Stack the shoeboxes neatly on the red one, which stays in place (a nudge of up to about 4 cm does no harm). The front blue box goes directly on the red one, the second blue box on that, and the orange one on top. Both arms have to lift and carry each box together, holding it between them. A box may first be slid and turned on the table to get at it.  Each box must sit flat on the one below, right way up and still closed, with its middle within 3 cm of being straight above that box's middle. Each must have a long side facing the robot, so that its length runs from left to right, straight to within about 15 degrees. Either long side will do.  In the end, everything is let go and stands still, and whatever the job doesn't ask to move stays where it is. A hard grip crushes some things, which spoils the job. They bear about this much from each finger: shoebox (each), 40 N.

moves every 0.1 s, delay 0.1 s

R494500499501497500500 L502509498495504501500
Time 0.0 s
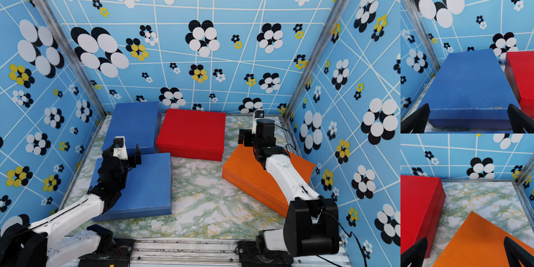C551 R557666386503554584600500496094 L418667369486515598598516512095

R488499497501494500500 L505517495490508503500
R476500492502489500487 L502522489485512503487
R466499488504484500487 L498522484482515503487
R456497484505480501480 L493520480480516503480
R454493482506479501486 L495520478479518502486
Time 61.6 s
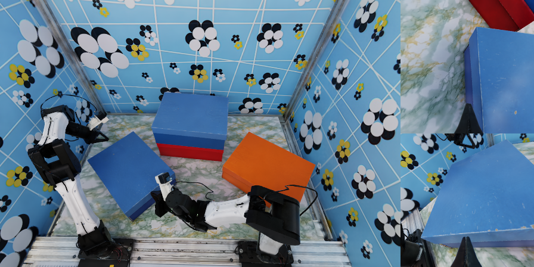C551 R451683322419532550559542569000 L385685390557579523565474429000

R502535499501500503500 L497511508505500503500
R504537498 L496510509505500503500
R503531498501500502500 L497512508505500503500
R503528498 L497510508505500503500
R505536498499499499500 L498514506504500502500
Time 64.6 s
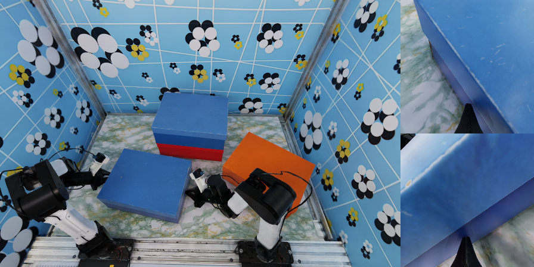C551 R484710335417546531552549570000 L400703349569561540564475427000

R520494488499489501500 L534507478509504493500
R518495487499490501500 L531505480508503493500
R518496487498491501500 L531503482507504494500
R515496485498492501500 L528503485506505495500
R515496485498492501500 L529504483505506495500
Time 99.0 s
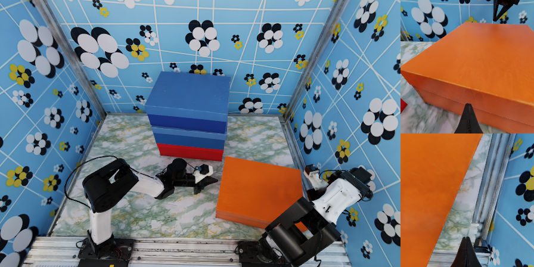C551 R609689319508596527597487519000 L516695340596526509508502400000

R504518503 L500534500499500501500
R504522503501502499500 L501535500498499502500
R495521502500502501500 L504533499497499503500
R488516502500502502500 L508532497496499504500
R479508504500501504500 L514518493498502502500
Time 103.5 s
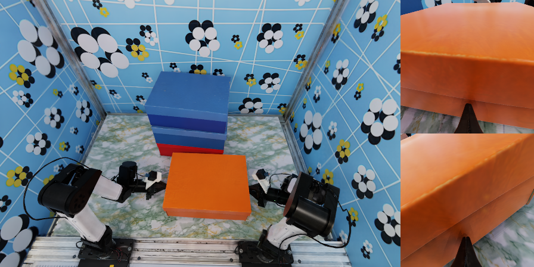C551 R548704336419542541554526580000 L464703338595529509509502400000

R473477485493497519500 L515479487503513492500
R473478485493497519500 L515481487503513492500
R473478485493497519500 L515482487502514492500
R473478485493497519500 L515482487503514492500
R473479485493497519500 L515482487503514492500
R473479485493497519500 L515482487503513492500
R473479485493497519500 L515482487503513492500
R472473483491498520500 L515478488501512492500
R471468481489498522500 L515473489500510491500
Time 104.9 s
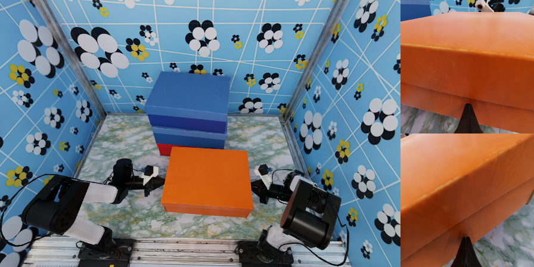C551 R548693336419541541554527580000 L464690338597522514514500401000

R466439483488499525500 L505464479491508492500
R466439483489499525500 L504468478489508492500
R466437483489498525500 L503466478489509493500
R465425485493497524500 L501454478490509492500
R468436486494496523500 L504463478493511493500
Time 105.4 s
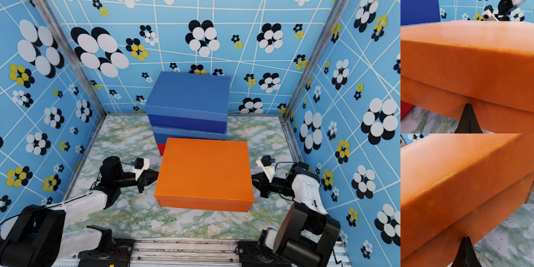C551 R545676336418538543555531578000 L461674338597514521522496403000

R468436485495495523500 L505460481493511493500
R468436484494494522500 L504459482492511493500
R466425483497493521500 L501448482494510493500
R469435483499493520500 L504456482497511494500
R469435482499493519500 L504456482497512495500
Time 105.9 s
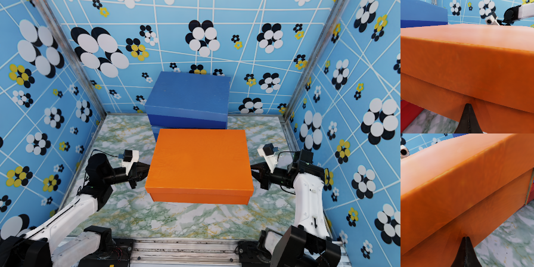C551 R541658337417533545554532578000 L457658337596507526526493404000

R468436481497491519500 L504458482494512495500
R466425480500490518500 L502448482495511495500
R470437480502490516500 L505458480498513496500
R470438478502489515500 L505458479498514497500
R469437477500487515500 L504458479496514497500
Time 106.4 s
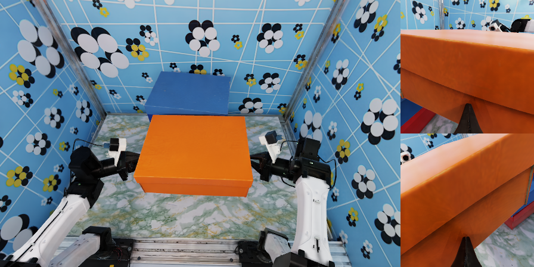C551 R537641336417529547555535576000 L454641338596501529529491405000

R467428477502486514500 L502446480498513497500
R467425476503486512500 L502439478500513497500
R467431478502487511500 L503440479502514498500
R468435481502487510500 L504443481503514499500
R471445492503486509500 L508453491504515500500
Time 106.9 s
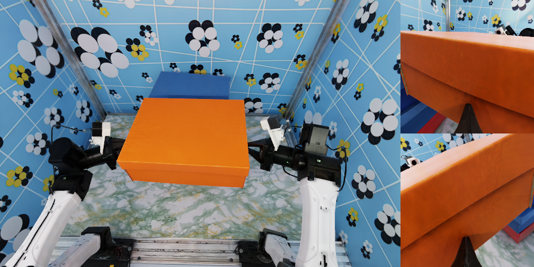C551 R532621336415524546552534578000 L449622340594495535534491406000

R473452502504486508500 L511461499505515501500
R474465513505485508500 L516474509505516501500
R474473519506484507500 L519482514505516501500
R475477511507485507500 L520486505506516501500
R475477513507484507500 L523488506506516501500
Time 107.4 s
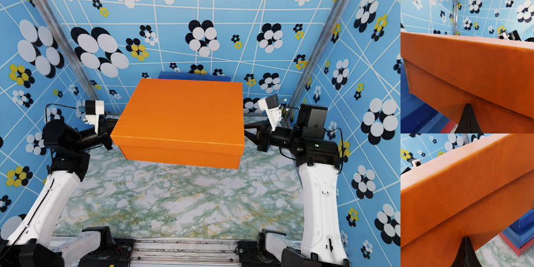C551 R530612346413521545550536579000 L446613352593492536535489407000

R474476514509484506500 L526487508507516501500
R474477512509484506500 L527487507507516502500
R472480515508484506500 L529491511505516501500
R470481515507483506500 L531492513505516501500
R469478511508483506500 L531491510505516501500
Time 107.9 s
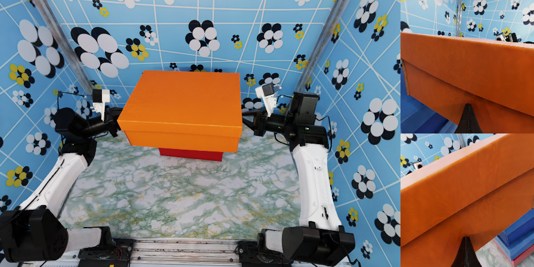C551 R530613360412519544548538579000 L446613365593490535534488407000

R467479513508483506500 L532492513505516501500
R466479514508484506500 L534493514504516501500
R465476512509484506500 L534492513504516501500
R465477514508484506500 L535496515502515501500
R464478516508485505500 L536498517501515502500
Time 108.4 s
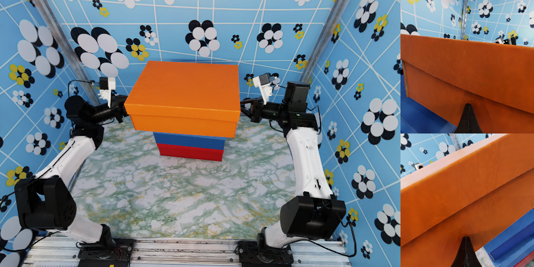C551 R530615375412517544547541578000 L447613381593488535533487407000

R464477514509485505500 L536498516501515502500
R463478516509485505500 L537501520499515502500
R463478517508485505500 L537505522497515501500
R463477516508485505500 L538506522496515501500
R462478516508486505500 L538508522496514501500
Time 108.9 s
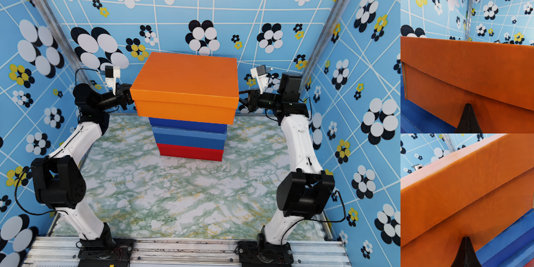C551 R531616391411514544546543578000 L447611396593487534533488406000

R461478513509486505500 L538508520496514502500
R461476510509486505500 L538507517497514502500
R461476502509486504500 L538507509497514502500
R461476498509486504500 L539509505497514502500
R461476495510486503500 L539510503496514502500
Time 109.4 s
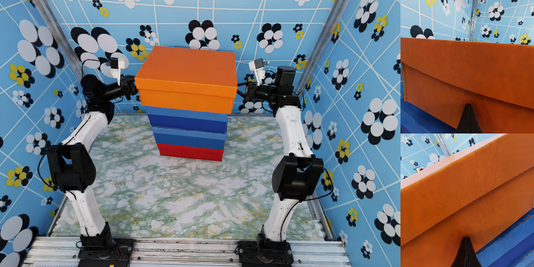C551 R531617404411512544544546577000 L447612408593486533532488406000

R461476495510486503500 L539509502497514503500
R460478494510486503500 L539510500497514503500
R460479492509486503500 L539511498496514503500
R460479489509486503500 L539512495496514503500
R461478488510486502500 L540512494498514503500
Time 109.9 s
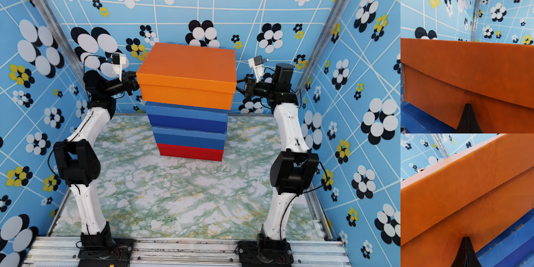C551 R531618409411510544544546577000 L447611414593486533531488406000

R461479488510486502500 L540511494499514503500
R461480488511485501500 L540510494500514503500
R460481486510485501500 L540511492500513503500
R460481483509486502500 L539511489499513503500
R460481480509486502500 L539511488498513503500
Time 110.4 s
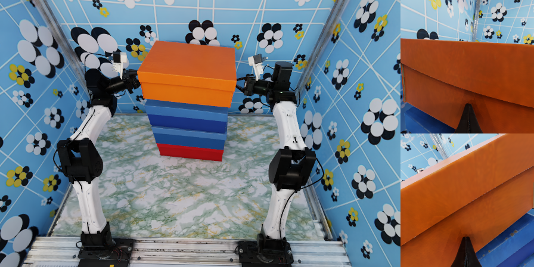C551 R531617412411509544543545578000 L447610417593485532531490406000

R460481479509486501500 L540511488498513503500
R460481479509486501500 L539511488498513503500
R460481479509486501500 L539511488498513503500
R460481479508486501500 L539511488498513503500
R460481479508486501500 L539511488498513503500
R460481479510487501500 L540513486499515503500
R461482479512489501500 L539515485500516504500
R460488478512490501500 L539520486500517504500
R459491474511490501500 L539525488499517504500
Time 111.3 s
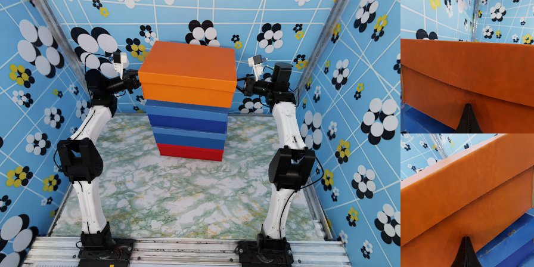C551 R531620413411509544543546578000 L448611416594485531530491405000

R459484472512490501500 L538529491498515503500
R459486472509489501500 L538532492497514503500
R462491478507490501500 L533533496495511502500
R465497482504491501500 L529535499493509502500
R474498486501494500500 L519532505492506501500
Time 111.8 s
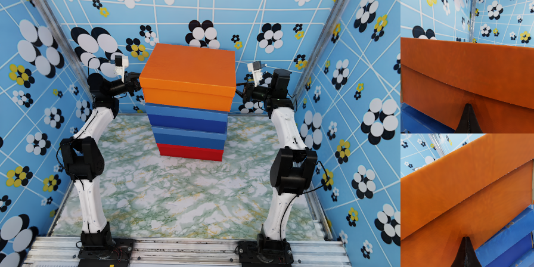C551 R531623412412508547545542579000 L448615417594485529528492404000

R482499490499496500500 L510528510491503499500
R491497491499497500500 L502522510492502499500
R497496491499497500500 L495518510492502499500
R499494491 L494515509494502500500
R504491493 L490514510494501500500
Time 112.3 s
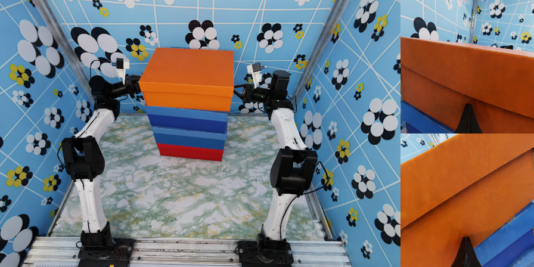C551 R531625411411509546544545578000 L447618418595486529527488405000

R507488495503500500500 L488512512495500500500
R510486497505501500500 L485511513495499499500
R511484499506502499500 L487511513496499499500
R509484498506502499500 L490513512495499499500
R507483499506502499500 L492513512496499500500
